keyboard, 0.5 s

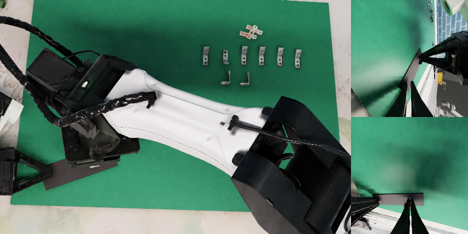R -60 830 222, -10 99 -5, 97 11 21, 1. L -142 835 193, 84 52 12, 53 -83 -17, 6. Camera 854, 7 94 32, 100 -7 0

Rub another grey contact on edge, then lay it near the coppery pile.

R> a65 r1 s26 x1
